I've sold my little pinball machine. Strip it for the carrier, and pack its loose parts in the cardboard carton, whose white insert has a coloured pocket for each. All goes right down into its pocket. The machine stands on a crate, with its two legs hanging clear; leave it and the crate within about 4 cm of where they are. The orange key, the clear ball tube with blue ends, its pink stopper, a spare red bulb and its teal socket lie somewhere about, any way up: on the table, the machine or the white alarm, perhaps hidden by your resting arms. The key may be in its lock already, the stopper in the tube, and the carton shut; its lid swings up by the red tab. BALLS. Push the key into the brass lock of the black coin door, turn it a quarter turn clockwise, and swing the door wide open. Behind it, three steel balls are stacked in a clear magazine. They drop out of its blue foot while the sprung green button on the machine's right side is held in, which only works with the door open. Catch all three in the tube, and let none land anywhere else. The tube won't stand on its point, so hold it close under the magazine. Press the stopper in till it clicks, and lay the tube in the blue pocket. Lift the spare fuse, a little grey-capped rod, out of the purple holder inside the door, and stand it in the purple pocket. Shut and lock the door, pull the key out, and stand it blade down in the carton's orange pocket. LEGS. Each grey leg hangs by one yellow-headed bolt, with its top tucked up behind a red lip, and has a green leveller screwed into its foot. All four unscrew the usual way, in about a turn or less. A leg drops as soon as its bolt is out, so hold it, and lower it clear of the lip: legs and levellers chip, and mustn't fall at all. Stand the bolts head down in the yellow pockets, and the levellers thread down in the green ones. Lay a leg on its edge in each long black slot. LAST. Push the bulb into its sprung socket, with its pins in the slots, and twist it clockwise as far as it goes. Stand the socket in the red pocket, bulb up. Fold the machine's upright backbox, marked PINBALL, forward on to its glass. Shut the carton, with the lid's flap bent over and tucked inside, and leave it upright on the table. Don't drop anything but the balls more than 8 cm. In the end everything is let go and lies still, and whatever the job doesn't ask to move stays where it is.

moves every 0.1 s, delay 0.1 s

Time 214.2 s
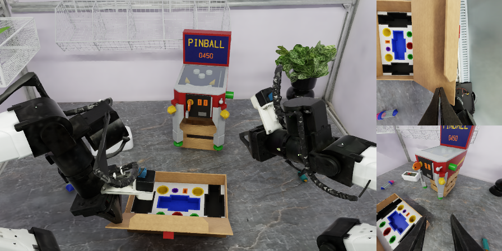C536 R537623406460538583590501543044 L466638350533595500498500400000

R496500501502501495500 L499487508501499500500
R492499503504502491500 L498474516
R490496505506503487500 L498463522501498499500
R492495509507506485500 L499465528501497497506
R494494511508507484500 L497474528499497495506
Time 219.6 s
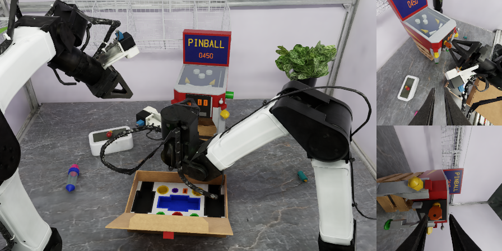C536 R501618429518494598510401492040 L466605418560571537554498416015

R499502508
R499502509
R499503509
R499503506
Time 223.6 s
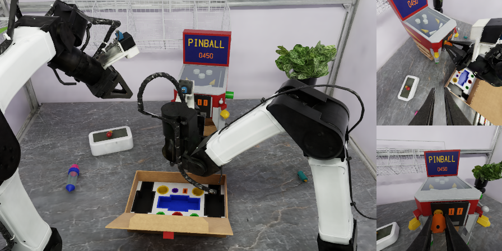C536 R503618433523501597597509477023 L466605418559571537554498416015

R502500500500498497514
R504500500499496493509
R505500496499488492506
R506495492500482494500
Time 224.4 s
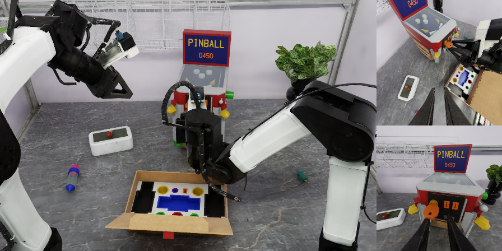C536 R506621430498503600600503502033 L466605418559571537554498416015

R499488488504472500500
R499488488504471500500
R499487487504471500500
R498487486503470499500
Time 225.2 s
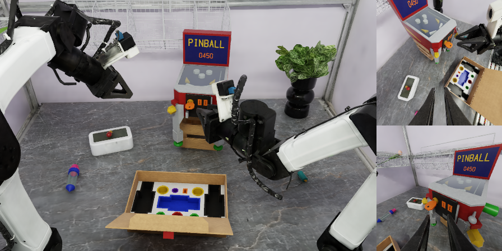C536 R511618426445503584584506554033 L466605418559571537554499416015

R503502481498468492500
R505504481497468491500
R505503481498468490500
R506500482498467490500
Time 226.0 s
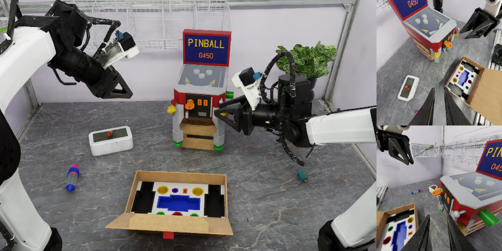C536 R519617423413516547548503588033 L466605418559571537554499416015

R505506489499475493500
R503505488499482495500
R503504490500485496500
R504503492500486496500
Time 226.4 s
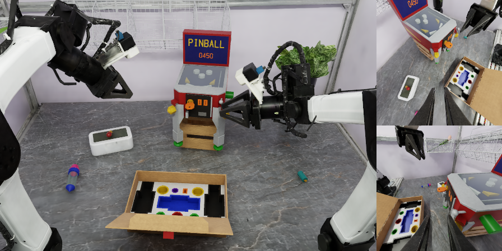C536 R521618422406522526527503596033 L466605418559571537554499416015

R507501497500486496500
R508501498500486496500
R506502494500488497500
R503503491499491498500
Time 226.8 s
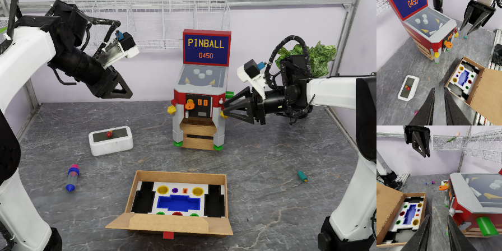C536 R523617424405525517518501598033 L466605418559571537554499416015

R501503489499493499500
R500501492499496500500
R500498495500497501500
R500497496
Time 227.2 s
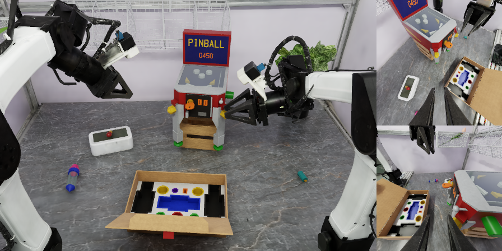C536 R524619422405527512513502599033 L466605418559571537554499416015

R500497498
R500498500
hold
hold
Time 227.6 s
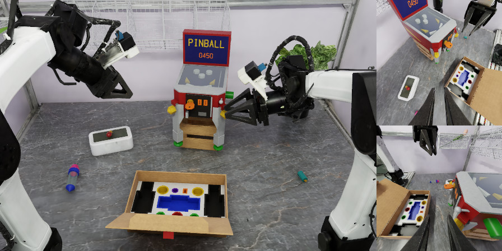C536 R524618421404526510511502599033 L466605418559571537554499416015

hold
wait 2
R515496498501504500500
R529492496501508500500
R526492494501507500500
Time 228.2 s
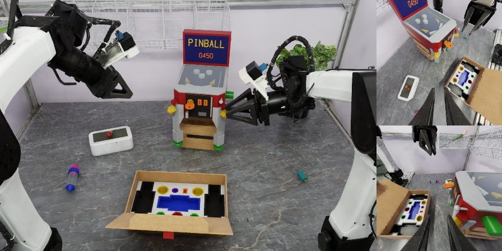C536 R527618423405526514516503599033 L466605418559571537554499416015

R509493486503511502500
R493498480503514503500
R486499482503520503500
R486491496506525503500
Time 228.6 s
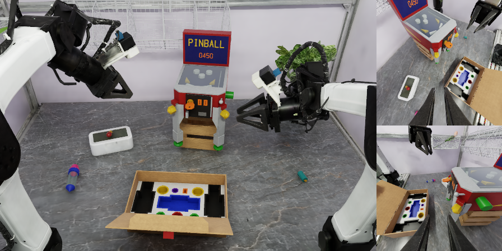C536 R529619415406525524526503596033 L466605418559571537554499416015

R488488505507530504500
R491490508507533505500
R492490510507535505500
R494489512507536506500
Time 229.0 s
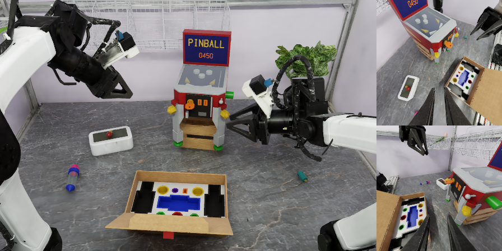C536 R524619412412523542543500590033 L466605418559571537554499416015

R496490513507537506500
R498491514506538507500
R500492515506539507504
R502490516507540508500
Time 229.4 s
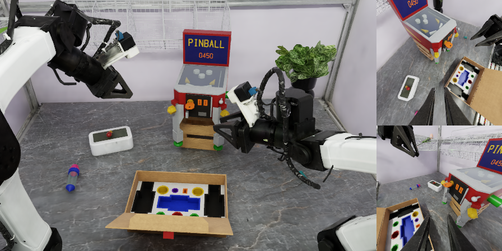C536 R516620411427521565566497575033 L466605418559571537554499416015

R503490517507541508500
R504491518507541509500
R505492517507541509500
R506486517508541510500
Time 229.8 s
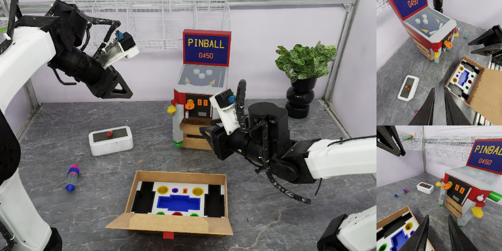C536 R511622411444519581581494558036 L466605418559571537554499416015

R504479516510541512500
R502472516511540514500
R501473514511540515500
R501476512510539514500
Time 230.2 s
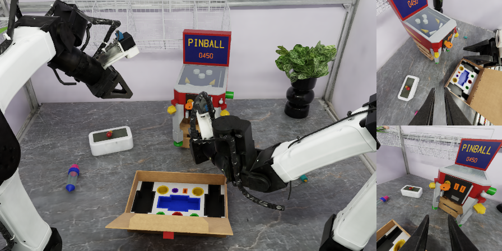C536 R505624415470514594594490531036 L466605418559571537554499416015

R500479510509538514500
R501482507508537513500
R507485503507529512500
R513488504505523510500
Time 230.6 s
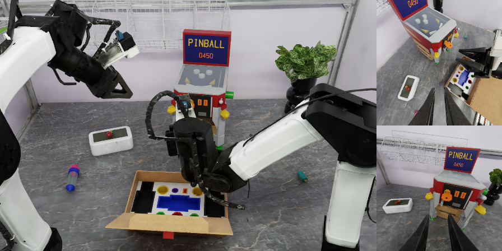C536 R498621419498505600600494503036 L466605418559571537554499416015

R517490506504518508500
R513490509504514508500
R511493508503512507500
R511495509503511505500
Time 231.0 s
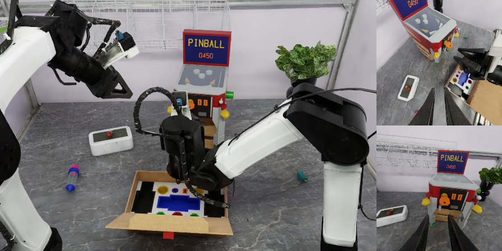C536 R499620421510503600600498490036 L466605418559571537554499416015

R510494508502510505500
R509494507502510505500
R509495507502510504500
R509497504502509503500
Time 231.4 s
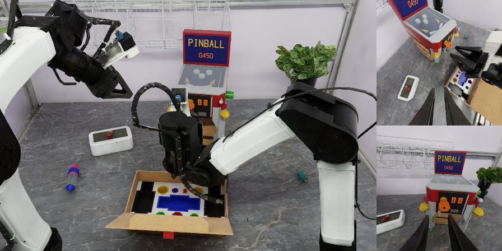C536 R499619424514502599599501486036 L466605418559571537554499416015

R510499501501508502500
R510498499501507503500
R510496499502506504500
R509496499502506503500
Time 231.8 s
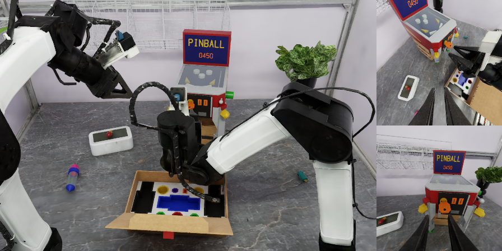C536 R499619425517501599599500483036 L466605418559571537554499416015

R509497498502506503500
R508498498501505502500
R506499499500503502500
R503500499
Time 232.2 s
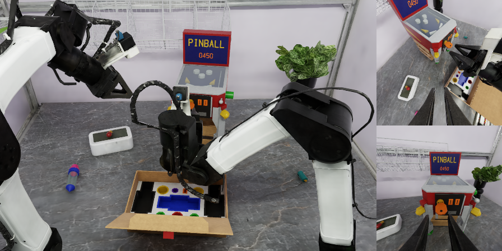C536 R501618425521501598598503479036 L466605418559571537554499416015

hold
hold
hold
hold
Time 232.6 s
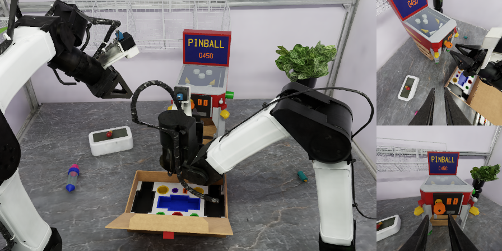C536 R501619425522501598598503478036 L466605418559571537554499416015

hold
hold
R500498500
R500497500
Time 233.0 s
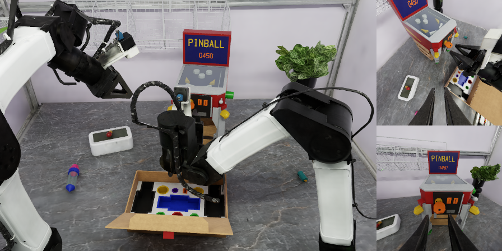C536 R501619425522501598598503478036 L466605418559571537554499416015

R500497500
R501496505501499499500
R502496510501499497500
R503496513500499496500
R502496512500499496500
R499497508500498497500
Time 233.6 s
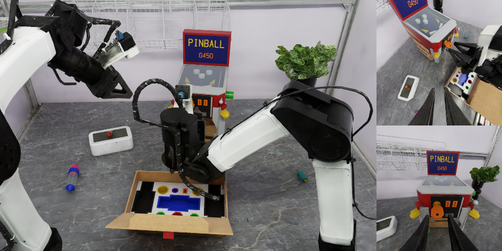C536 R503619428523501597597501477036 L466605418559571537554499416015

R497497507
R497497508
R498497510
R498497510
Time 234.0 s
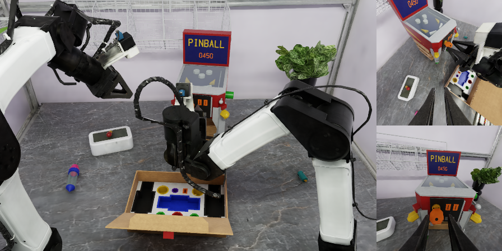C536 R503619430522501598598500478036 L466605418559571537554499416015

R497498507
R496500505
R496501503
R496501503
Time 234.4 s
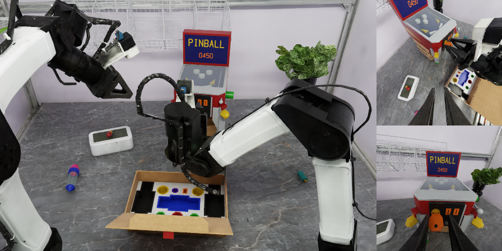C536 R504618432522500598598500478036 L466605418559571537554499416015

R496501502
R496501502
R497502502
R498503502
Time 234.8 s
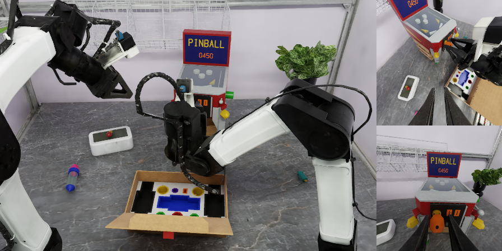C536 R503617432521500598598500479036 L466605418559571537554499416015

R499504501
R499504501
R499503500
R499502500
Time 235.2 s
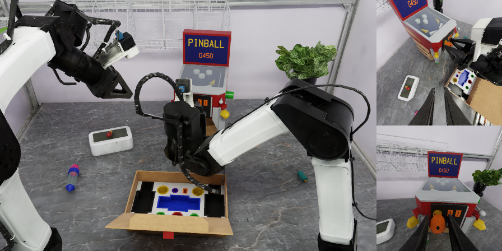C536 R503618432521500598598499479036 L466605418559571537554499416015

hold
hold
R500500500500500501478
R500499500500500501478
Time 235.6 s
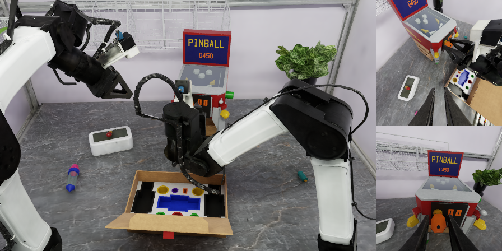C536 R503618432521500598598498479031 L466605418559571537554499416015

R500499500500500501488
R500500500500500500491
R500500500500500500491
R500500500500500501491
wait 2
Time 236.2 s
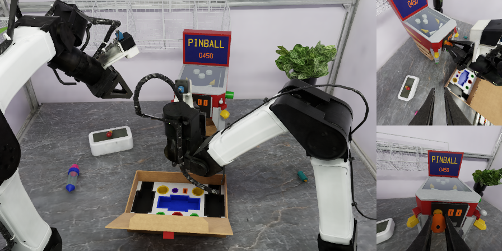C536 R503618432521500598598498479023 L466605418559571537554499416015

hold
hold
hold
R500500501
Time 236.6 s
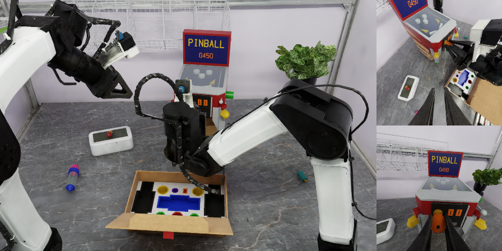C536 R503618432521501598598499479023 L466605418559571537554499416015

R500500501501500506490
R500500500502500512490
R500500500502500511490
R500500501502500508490
R500500501501500504490
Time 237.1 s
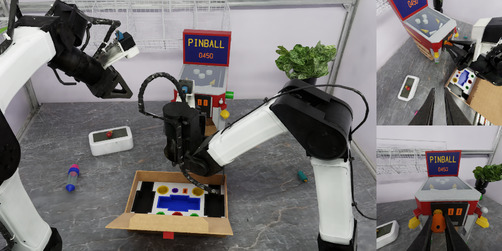C536 R503618432521501598598507479023 L466605418559571537554499416015

hold
hold
R502500500500498498514
R504500500500496493510
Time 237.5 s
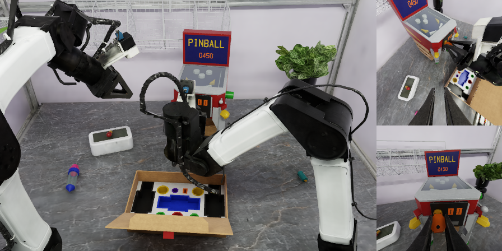C536 R503618432521501598597509479024 L466605418559571537554499416015

R505500496500489493506
R506500491500482494500
R506495487501476497500
R504487486503473501500
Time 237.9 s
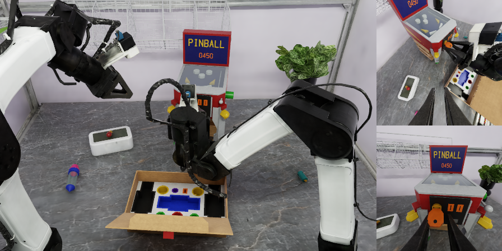C536 R504622431507503600600501493033 L466605418559571537554499416015

R503486486503472502500
R504488486503473501500
R505489486503473501500
R506489486504473501500
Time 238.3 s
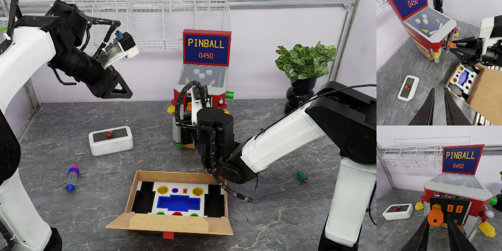C536 R504621428482504598598502518033 L466605418559571537554499416015

R507490487503473501500
R508490487503473501500
R509490487502473500500
R511490487501473499500
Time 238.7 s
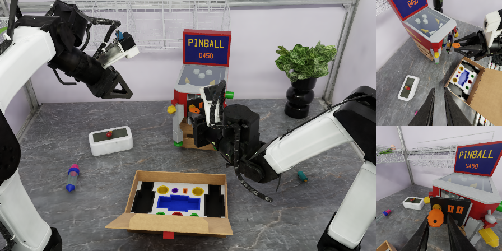C536 R506621425455505589589503545033 L466605418559571537554499416015

R513490487500474498500
R514490487500474497500
R517491487500475496500
R519491488501475496500
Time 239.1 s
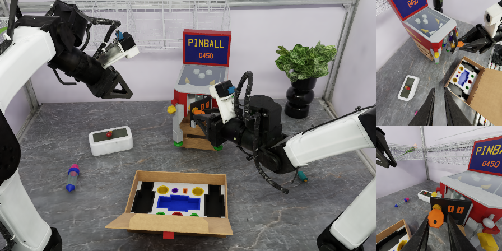C536 R509621422429511570570505571033 L466605418559571537554499416015

R520491490501475495500
R520490492501475494500
R519490494501475493500
R520490496502475493500
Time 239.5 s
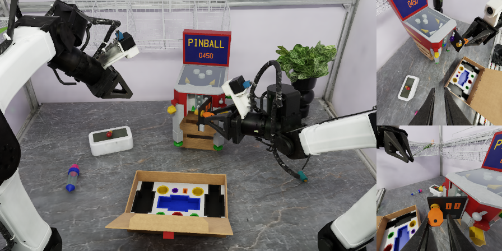C536 R514621420415516551552507585033 L466605418559571537554499416015

R518491499504476494500
R515493500504479494500
R513495500505483494500
R509495500506489496500
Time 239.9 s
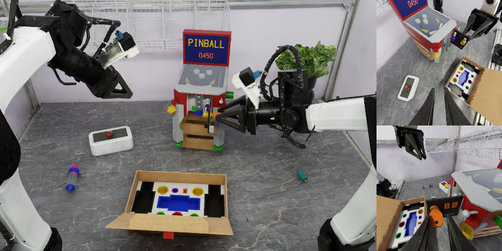C536 R519619420406522526528508596033 L466605418559571537554499416015

R509497500506491496500
R509499501505491496500
R510500502503489496500
R510500502503489496500
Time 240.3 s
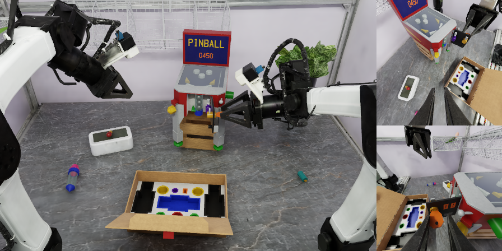C536 R521618421404524516518507598033 L466605418559571537554499416015

R509500501505491496500
R507500500506495497500
R505500500506498497500
R503500499505499498500
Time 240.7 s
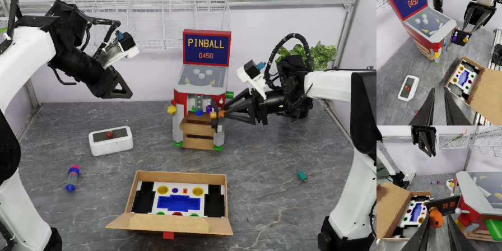C536 R523618421404526510512506599033 L466605418559571537554499416015

R502501499503499499500
R502502499
R501502498
R500502498
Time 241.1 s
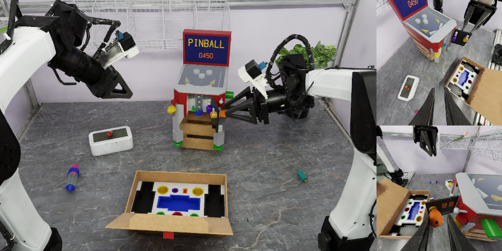C536 R524617422404526510511501599033 L466605418559571537554499416015

R500501498
hold
hold
hold
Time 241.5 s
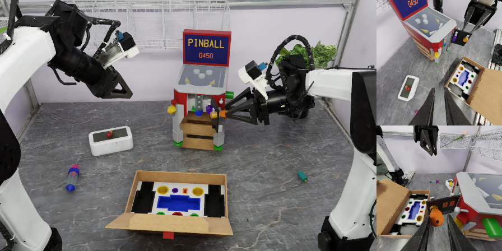C536 R524618421404526510511501599033 L466605418559571537554499416015

hold
R511499497499502498500 L515500501500502500500
R521497495498503496500 L530500503500504500500
R531495493497504495500 L542500506501506500500
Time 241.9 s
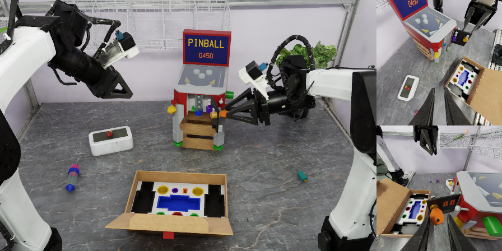C536 R525618421404527511512503599033 L467605418560572536554498416015

R524495492498502496500 L535499507501504500500
R514502485496503493500 L533498510502502500500
R505508481493504490500 L535496511502502500500
R504509479492506488500 L543496513503503500500
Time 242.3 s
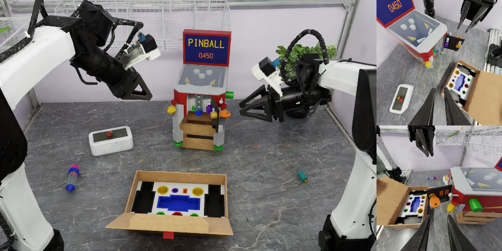C536 R533617421407532516517503598033 L479606418562572531548497412015

R502505482494505491500 L533497510502502500500
R502506482493506490500 L532498510502501500500
R502510483492507489500 L534497511502501500500
R503512481490508487500 L542496513503503500500
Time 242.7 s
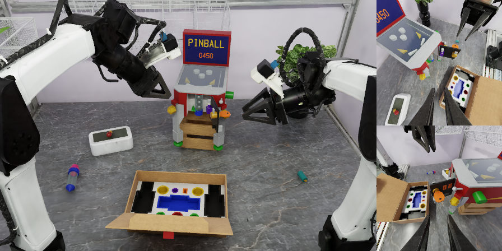C536 R535619418412544520524505597033 L491606421563572528543497410015

R502509484492506491500 L534498509502503500500
R503509484492507490500 L530506510
R504512483491509489500 L530512512502500500500
R504512481491509487500 L536514514
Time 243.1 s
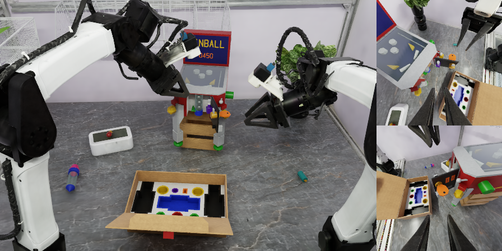C536 R536620415418553522531508595033 L501607422564573526540497408015

R506512478491511485500 L530510511
R508514477489513483500 L518503509503500499500
R510517475487515481504 L507495508503499498500
R511518475487517479500 L505492506504499498500
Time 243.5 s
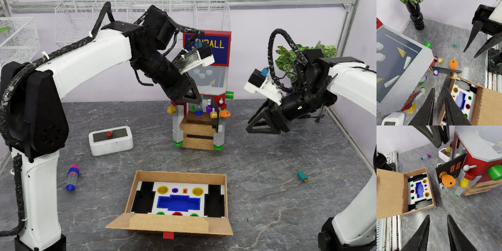C536 R537623409429566524540510591033 L508612424564573524538497408015

R513520476487518479500 L505494505503499498500
R514520476487518478500 L504496505
R516520476487519478500 L503497504
R517519476487519478500 L502498503
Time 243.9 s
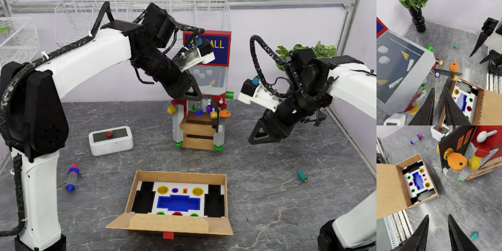C536 R539627403447581524554511583036 L509611425564572526539498408015

R518517477488519478500 L501499502
R518514478489519478500
R517511480491518479500
R515508483493517481500
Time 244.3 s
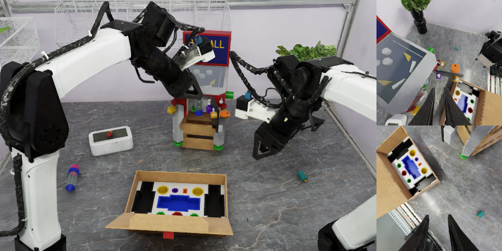C536 R543634394472595517568507573036 L509610426565571527539499408015

R514507487494515484500
R511505492496512489500
R510503494497510491500
R507502494498508492500
